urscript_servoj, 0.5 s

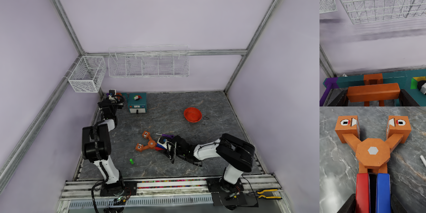R joints 55 101 34 31 -9 -6, 218 53 27, 33 74 -58, 91 -41 0, 41. L joints 10 106 58 41 10 6, 537 361 193, 99 -2 -14, -4 -99 -9, 66. Camera -106 77 873, 63 -2 -78, -3 -100 0
servoj([0.9570, 1.7648, 0.5989, 0.5361, -0.1632, -0.1044]) # right
rq_move(147) # right
servoj([0.1660, 1.8462, 1.0076, 0.7073, 0.1767, 0.1131]) # left
rq_move(80) # left

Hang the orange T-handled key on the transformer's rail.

servoj([0.9629, 1.7604, 0.6086, 0.5011, -0.1508, -0.1001]) # right
rq_move(255) # right
servoj([0.1635, 1.8553, 1.0127, 0.7156, 0.1711, 0.1131]) # left
rq_move(113) # left
